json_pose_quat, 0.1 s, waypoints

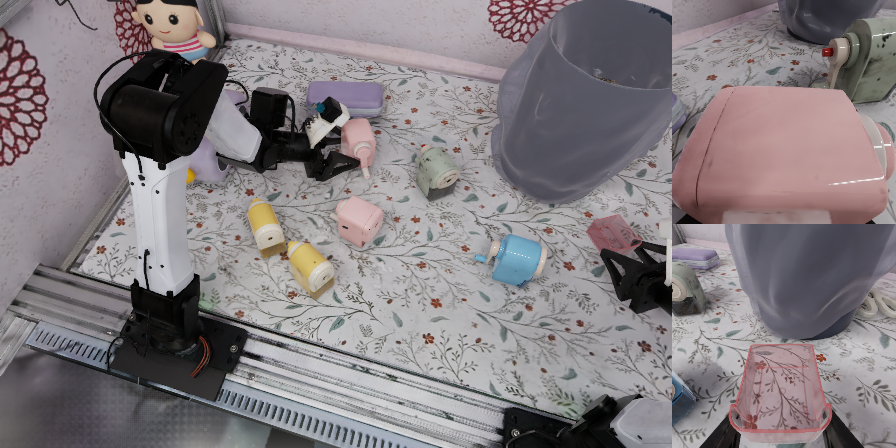R 299 -342 84, 78 51 -36, 54 -84 -2, 54. L 428 147 36, 47 -80 -37, -87 -50 -1, 62. Camera -134 -5 695, 50 16 -85, 28 -96 -2
{"right": {"position": [0.299, -0.342, 0.084], "rotation": [0.167, -0.792, -0.226, -0.543], "gripper": 0.054}, "left": {"position": [0.428, 0.147, 0.036], "rotation": [0.278, 0.714, -0.417, 0.489], "gripper": 0.062}}

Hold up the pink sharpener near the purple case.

{"right": {"position": [0.299, -0.341, 0.084], "rotation": [0.168, -0.791, -0.227, -0.543], "gripper": 0.033}, "left": {"position": [0.422, 0.148, 0.018], "rotation": [0.283, 0.725, -0.413, 0.474], "gripper": 0.030}}
